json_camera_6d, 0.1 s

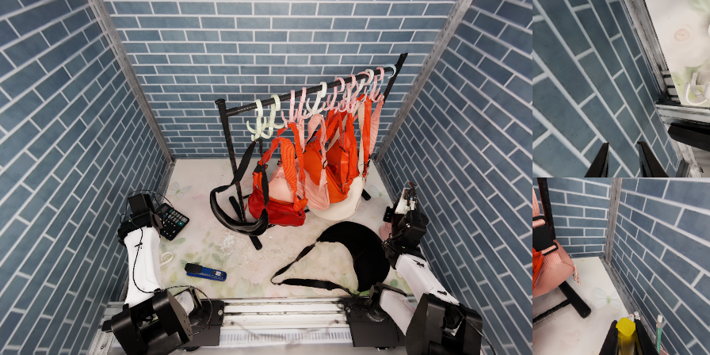R 497 90 805, 42 -58 70, 90 18 -39, 13. L -442 226 709, -68 47 56, 66 73 19, 27. Camera 881, 1 -64 -77
{"right": {"position": [0.497, 0.090, 0.805], "rotation": [-0.098, -0.792, -0.603, 0.902, 0.185, -0.389], "gripper": 0.013}, "left": {"position": [-0.442, 0.226, 0.709], "rotation": [0.316, -0.499, 0.807, 0.660, 0.727, 0.191], "gripper": 0.027}}

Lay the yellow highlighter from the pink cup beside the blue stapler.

{"right": {"position": [0.493, 0.061, 0.782], "rotation": [-0.070, -0.828, -0.556, 0.905, 0.182, -0.385], "gripper": 0.010}, "left": {"position": [-0.442, 0.226, 0.709], "rotation": [0.316, -0.499, 0.807, 0.660, 0.727, 0.191], "gripper": 0.028}}
